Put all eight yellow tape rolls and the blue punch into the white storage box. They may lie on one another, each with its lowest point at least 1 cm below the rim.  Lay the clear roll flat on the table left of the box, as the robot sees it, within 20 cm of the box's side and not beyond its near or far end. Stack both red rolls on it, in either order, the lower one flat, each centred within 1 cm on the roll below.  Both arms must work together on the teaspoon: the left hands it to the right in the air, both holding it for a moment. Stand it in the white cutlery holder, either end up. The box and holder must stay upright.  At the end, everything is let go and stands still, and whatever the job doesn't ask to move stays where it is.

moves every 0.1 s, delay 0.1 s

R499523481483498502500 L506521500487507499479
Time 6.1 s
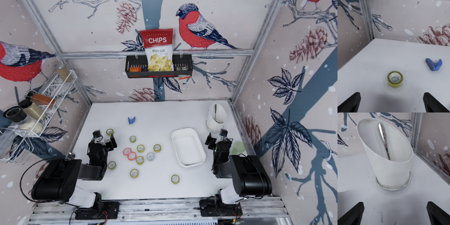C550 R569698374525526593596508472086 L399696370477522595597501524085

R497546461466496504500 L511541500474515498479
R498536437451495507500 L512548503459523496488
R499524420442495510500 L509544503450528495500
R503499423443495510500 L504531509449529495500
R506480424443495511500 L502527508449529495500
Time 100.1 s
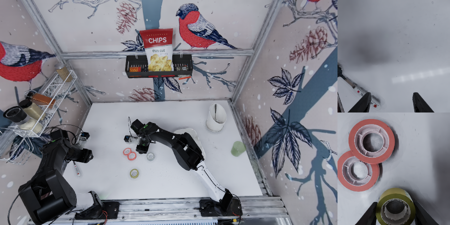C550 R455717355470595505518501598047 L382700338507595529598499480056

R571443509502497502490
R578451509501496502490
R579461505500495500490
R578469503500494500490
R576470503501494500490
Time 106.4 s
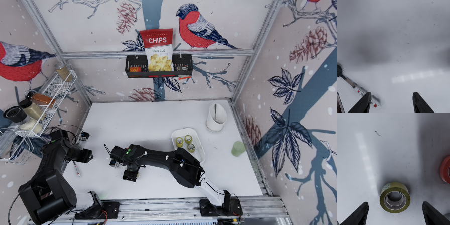C550 R446717319483598506518497598073 L382700338507595529598499480056

R501514498
R501508498
R501506498
R502506498
R502506498
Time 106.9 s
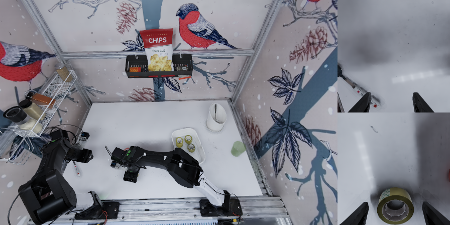C550 R446719319483598506518497598073 L382700338507595529598499480056

R502505498
R502504498
R501502498
hold
hold
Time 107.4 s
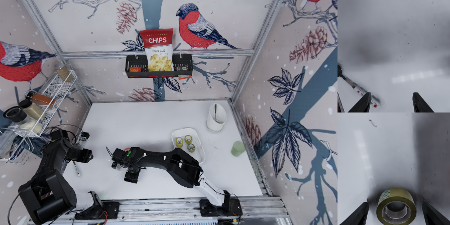C550 R447720318484599506518497598073 L382700338507595529598499480056

hold
hold
hold
R500499500500500500461
R500499500500500500461
R500499500500500500478
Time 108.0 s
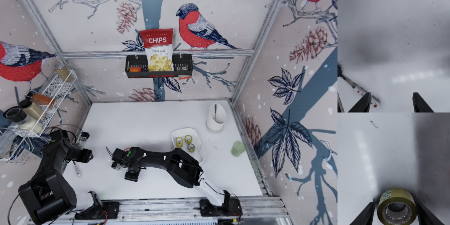C550 R447720318484599506518497598048 L382700338507595529598499480056

R500499500500500500486
R500499500500500500486
R500499500500500500486
R504491499499499498490
R509482498499498497490
R524465506499497498490
R537449515500497501490
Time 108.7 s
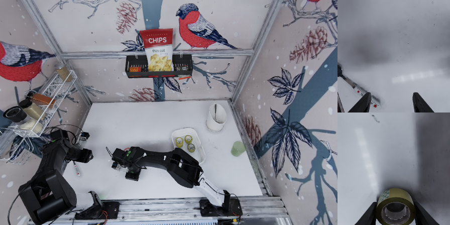C550 R449719317487599504516498599048 L382700338507595529598499480056

R557444527501497503490
R571447535502498504490
R580460536501497503490
R582473533500495501490
R582479529499494500490
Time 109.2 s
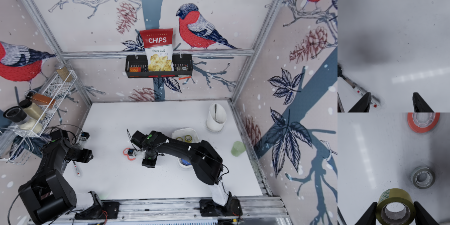C550 R473703330484599505518498598048 L382700338507595529598499480056

R581479527499493500490
R579477528500493501490
R579476528500492501490
R577482530502493502490
R576488532503494502490
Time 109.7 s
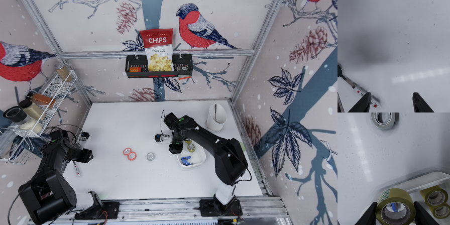C550 R509696348484599505519498598048 L382700338507595529598499480056

R563507528503495502490
R550523525504496502490
R527534512502496501490
R510539505501497501490
R500532500499497501490
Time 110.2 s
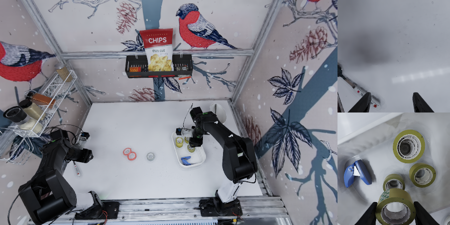C550 R530704357484598506520497598048 L382700338507595529598499480056

R499524497498499501490
R498512499
R498505499
R498503499
R499503497
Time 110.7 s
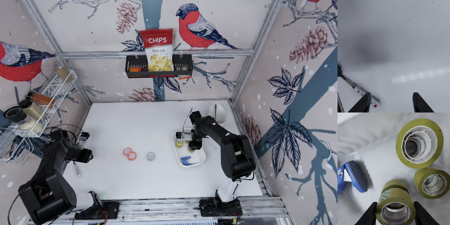C550 R530709357484598506519497598048 L382700338507595529598499480056

R499503496
R499503496
R499503496
R499502498
R500502498
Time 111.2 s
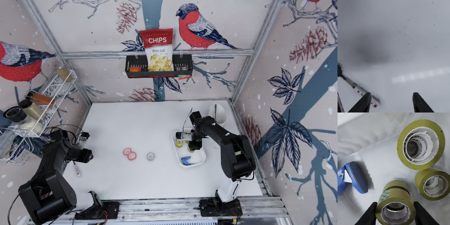C550 R530709356483598505519498598048 L382700338507595529598499480056

hold
hold
hold
R500499499499500500514 L494501500500494500481
R500499499500500500512 L487502499501488501481
